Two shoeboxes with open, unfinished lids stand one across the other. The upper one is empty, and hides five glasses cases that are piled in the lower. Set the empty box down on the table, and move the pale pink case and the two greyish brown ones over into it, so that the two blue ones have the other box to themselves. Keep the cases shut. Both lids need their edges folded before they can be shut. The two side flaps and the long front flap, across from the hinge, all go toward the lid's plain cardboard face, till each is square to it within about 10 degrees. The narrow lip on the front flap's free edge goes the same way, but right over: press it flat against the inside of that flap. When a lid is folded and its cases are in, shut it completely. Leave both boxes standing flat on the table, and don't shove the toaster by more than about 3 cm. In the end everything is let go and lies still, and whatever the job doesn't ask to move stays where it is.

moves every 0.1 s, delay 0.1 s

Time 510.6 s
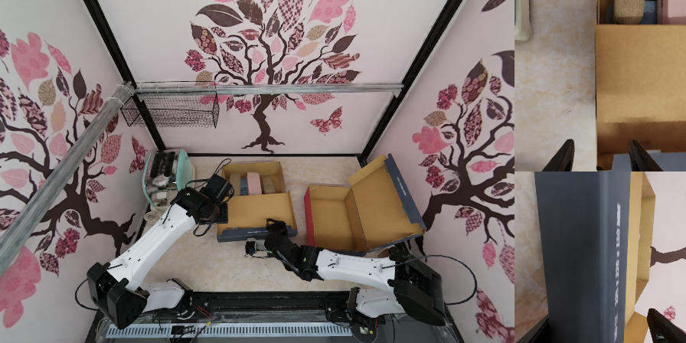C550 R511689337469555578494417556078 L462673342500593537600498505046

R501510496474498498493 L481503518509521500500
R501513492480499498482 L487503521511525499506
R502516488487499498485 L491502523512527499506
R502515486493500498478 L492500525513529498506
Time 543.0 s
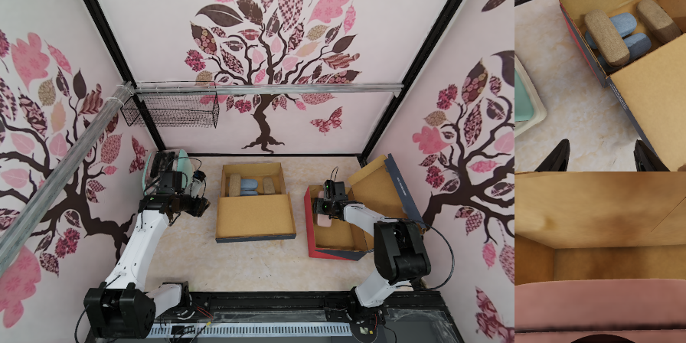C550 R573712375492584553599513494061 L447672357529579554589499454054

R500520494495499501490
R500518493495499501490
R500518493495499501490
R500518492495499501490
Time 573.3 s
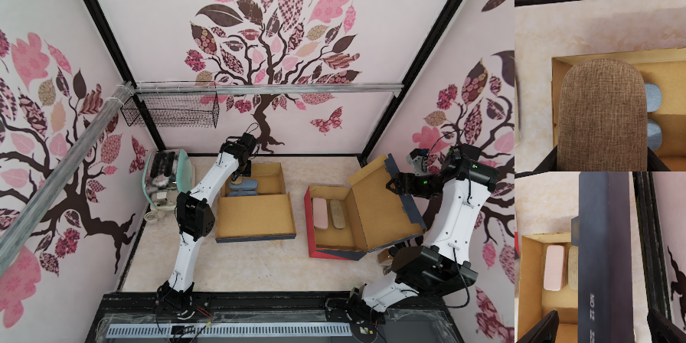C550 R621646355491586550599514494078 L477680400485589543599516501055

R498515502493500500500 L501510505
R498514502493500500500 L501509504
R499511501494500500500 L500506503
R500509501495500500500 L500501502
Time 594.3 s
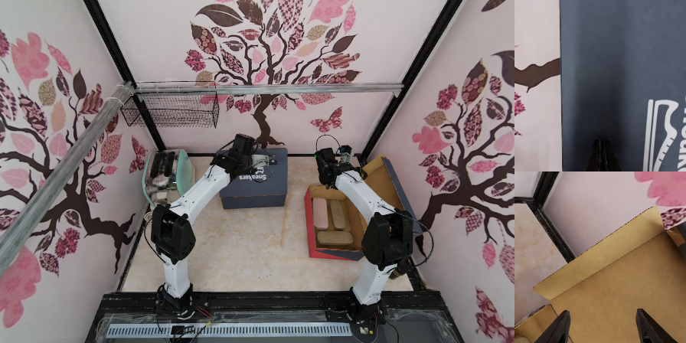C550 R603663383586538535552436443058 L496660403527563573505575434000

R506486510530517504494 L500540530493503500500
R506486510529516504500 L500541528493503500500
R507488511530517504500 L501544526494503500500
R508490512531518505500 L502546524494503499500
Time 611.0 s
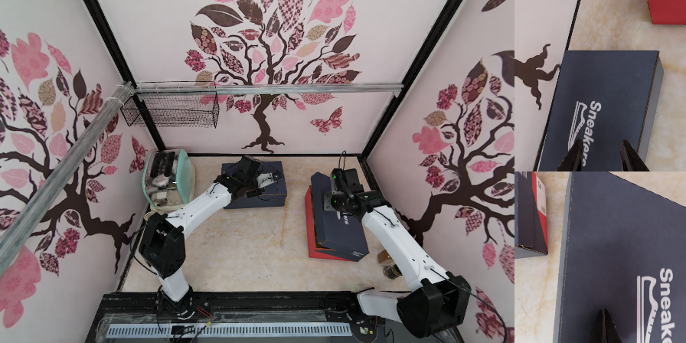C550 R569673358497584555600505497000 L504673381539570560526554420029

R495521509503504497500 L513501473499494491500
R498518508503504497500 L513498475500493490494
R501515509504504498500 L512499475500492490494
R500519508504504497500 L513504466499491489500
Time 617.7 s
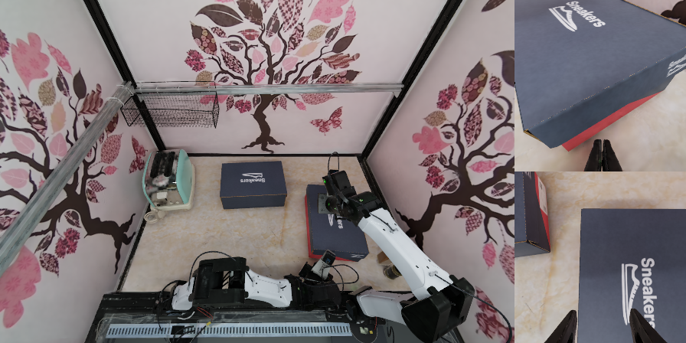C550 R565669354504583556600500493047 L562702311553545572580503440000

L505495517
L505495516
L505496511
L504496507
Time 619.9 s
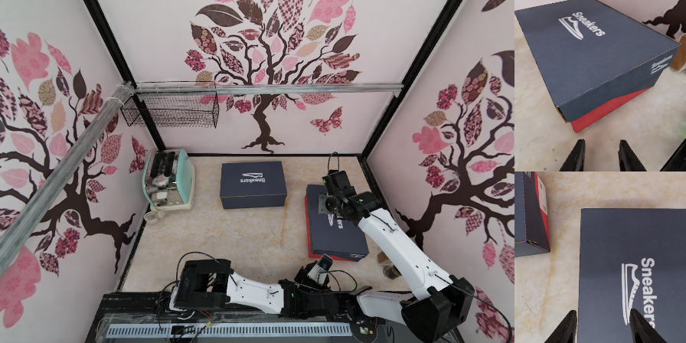C550 R565669354504583556600499493047 L556695305553545572580502439028

L498494501
L500498501
hold
hold
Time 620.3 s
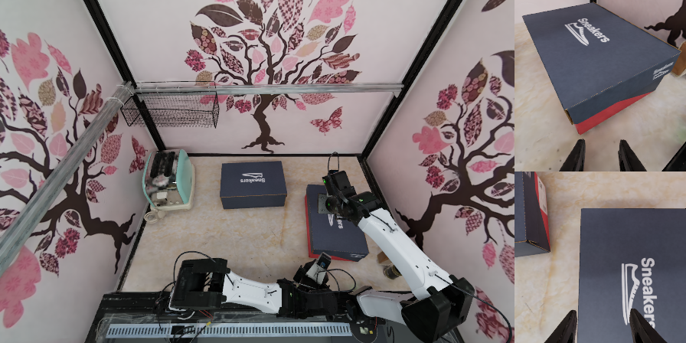C550 R565669354504583556600499493047 L555693305553543573580501441028

hold
hold
hold
hold
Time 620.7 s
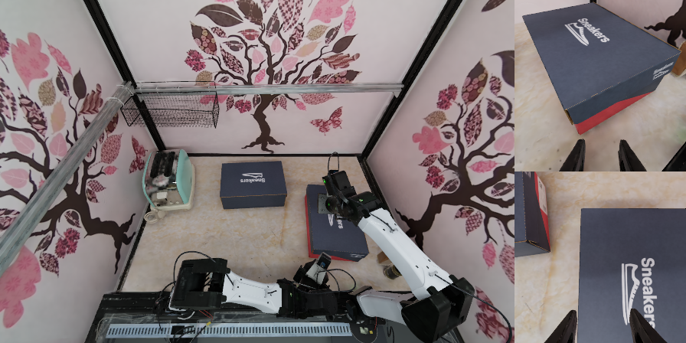C550 R565669354504583556600499493047 L555693305553543573580501441028

hold
hold
hold
hold
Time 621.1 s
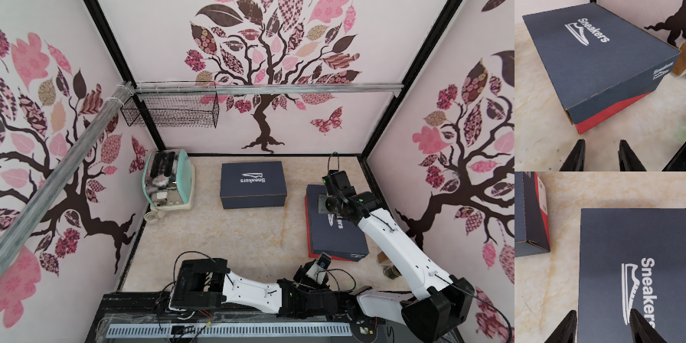C550 R565669354504583556600499493047 L555693305553543573580501441028

hold
hold
hold
hold
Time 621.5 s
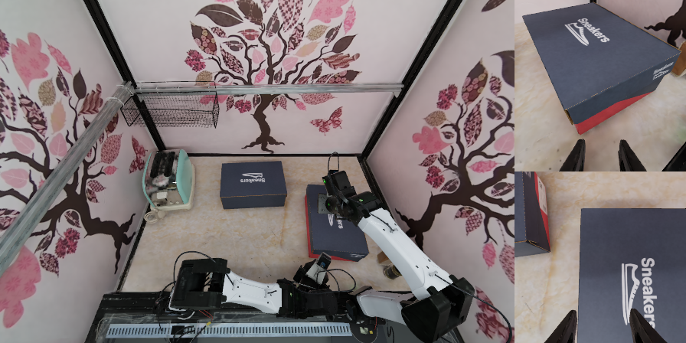C550 R565669354504583556600499493047 L555693305553543573580501441028

done
